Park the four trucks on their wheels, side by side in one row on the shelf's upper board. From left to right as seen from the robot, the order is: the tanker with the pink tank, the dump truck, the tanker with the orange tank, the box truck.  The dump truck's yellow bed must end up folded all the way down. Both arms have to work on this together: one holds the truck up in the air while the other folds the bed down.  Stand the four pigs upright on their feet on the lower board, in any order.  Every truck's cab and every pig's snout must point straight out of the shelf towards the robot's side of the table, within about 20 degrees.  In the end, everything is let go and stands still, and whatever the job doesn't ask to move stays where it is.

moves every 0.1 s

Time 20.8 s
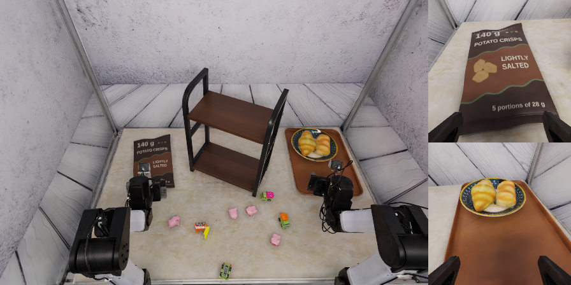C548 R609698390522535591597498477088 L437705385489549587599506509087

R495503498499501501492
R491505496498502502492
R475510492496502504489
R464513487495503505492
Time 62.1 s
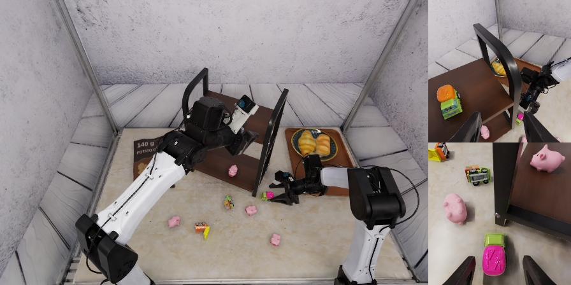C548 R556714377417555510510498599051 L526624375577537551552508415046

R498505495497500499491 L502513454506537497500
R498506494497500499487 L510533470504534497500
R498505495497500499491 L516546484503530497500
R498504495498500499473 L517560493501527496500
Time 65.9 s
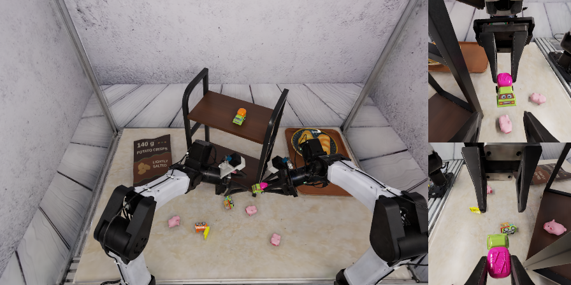C548 R543679364411546500504506600024 L527677367594535498500496400046

L518507501501488509500
L525503498502492506500
L526499499503495503500
L520497502503496500500
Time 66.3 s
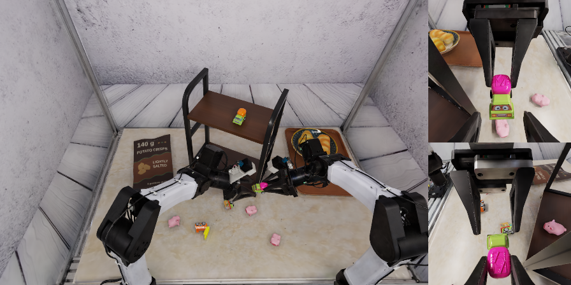C548 R543678364411546500504506600024 L534681364591542503505496400046

L516497504503497499500
L511496505502498498500
L508496504
L507495504
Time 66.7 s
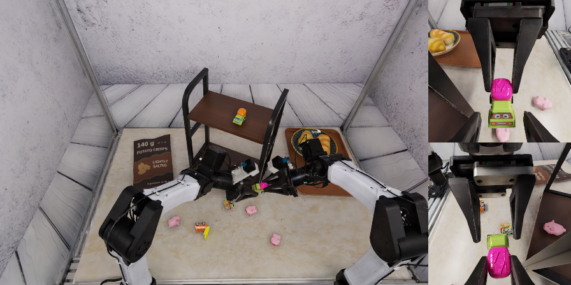C548 R543678363411546501504506600024 L535681364590543504506496400046

L507495503
L507495503502499499492
L506495503502500499492
L506496502502500499473
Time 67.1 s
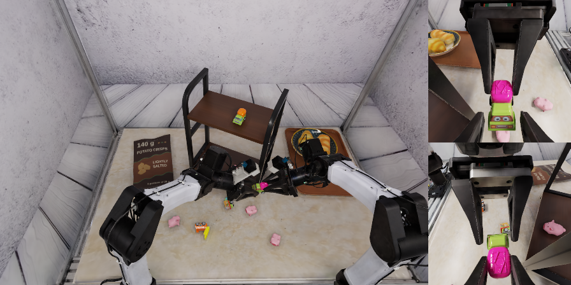C548 R543678363411546501503506600024 L536681364590543504506496400034

L504495503502500499477
L503494502502500499488
L503494502502500499488
R500501500500500499517 L502494502501500499488
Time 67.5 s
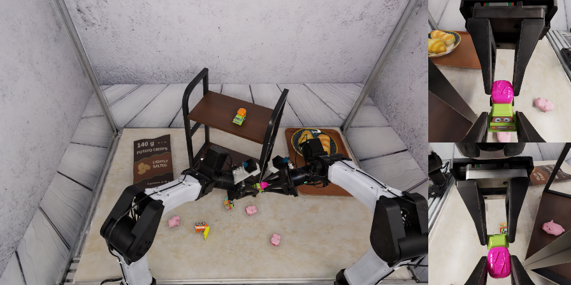C548 R543678364411546501504505600026 L537681365590542504506497400028

R500501500500500499517 L502495502
R500502499499500499512 L501496501
R500502498 L499501499
R502502497 L498505498
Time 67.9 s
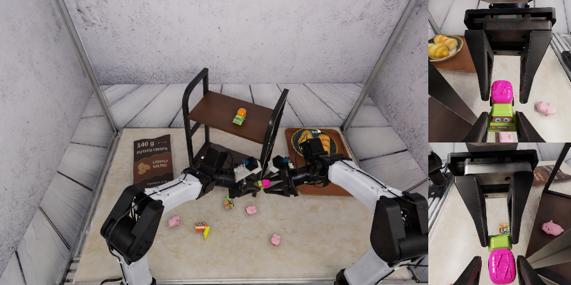C548 R543678364411546501504505600039 L538679366591541505507498400028

R504501495498499499500 L497505498
R511499495497500498500 L494502500498497502490
R517497495497500497500 L491499502498495503490
R520501494495502493500 L482488507497490504490
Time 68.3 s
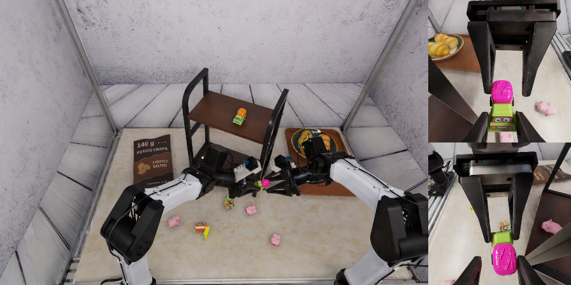C548 R545677364412547501504505600039 L537679366590542506508497400028

R520506494493504489500 L474477510497486504490
R513517492491507482500 L464458512499481503490
R508524491490510478500 L455444516501477502490
R502530490491514474500 L449437514502475502490
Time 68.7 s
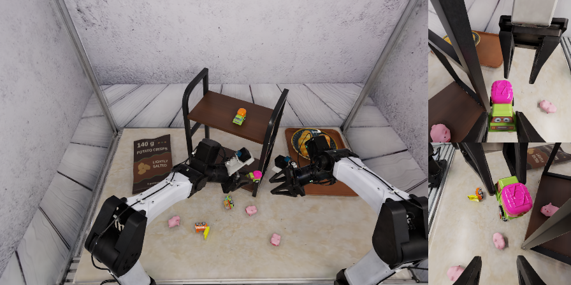C548 R548679362420560503510508599039 L528668369587544521525498403028

R498536489490517473500 L445437510501474502490
R499539491492522473500 L442442503500473502490
R501538497495527473500 L438447498499472501490
R503532502500532475508 L439450499500472500490
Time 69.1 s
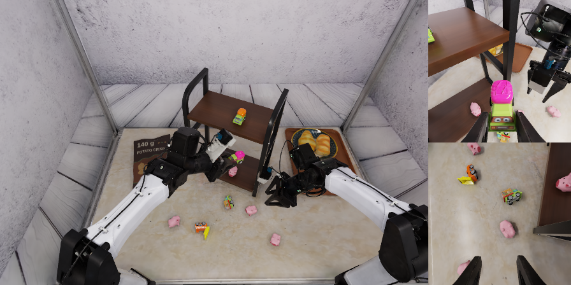C548 R545688357439579509527510596041 L512648370579542545549502413028

R503526507505535478508 L441451502501471499490
R499522516510539483508 L450455517502472498490
R495519523514541488500 L457459528503472497490
R487519530517542494506 L466467548503473496490
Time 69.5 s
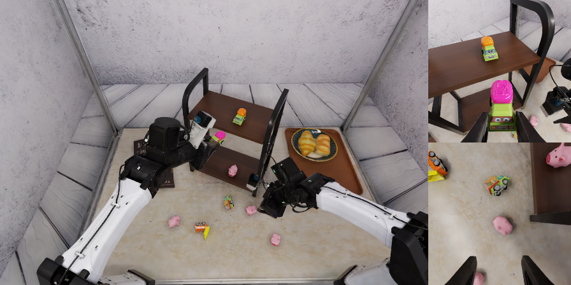C548 R541695356459586529553496585051 L499632375566536566570504428028

R481517535520542499500 L472474561503474496490
R475516535521540504506 L477482570502476496490
R473519533520538507500 L479484571504477495490
R475517526520536511500 L483485563506481495490
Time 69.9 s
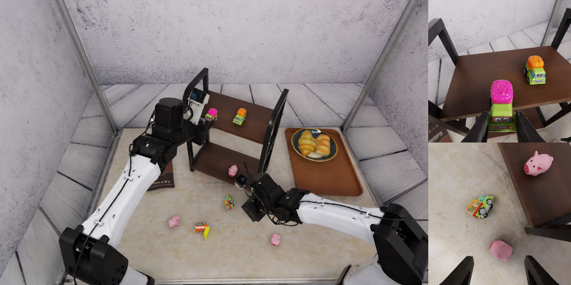C548 R530701362471580553575484564057 L495629395552535578583501445028

R476512522520534513500 L487486555507484495490
R478507515521532516500 L492491542506489496490
R479505512521530518500 L495495533505493497490
R482505506520528519500 L496496522504495498490
